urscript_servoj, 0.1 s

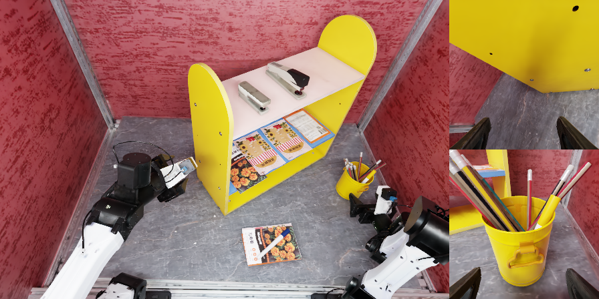R joints -41 107 14 79 -45 -7, 329 -437 74, 98 8 -19, 8 -100 -1, 87. L joints -15 52 49 -25 10 47, 298 192 258, 79 -40 -47, -61 -52 -60, 68. Camera -133 64 871, 64 -1 -77, 1 -100 2
servoj([-0.7131, 1.8685, 0.2516, 1.3852, -0.7804, -0.1276]) # right
rq_move(3) # right
servoj([-0.2687, 0.9074, 0.8528, -0.4352, 0.1808, 0.8254]) # left
rq_move(60) # left

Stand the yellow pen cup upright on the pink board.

servoj([-0.6887, 1.9837, 0.3121, 1.4361, -0.7954, -0.1332]) # right
rq_move(1) # right
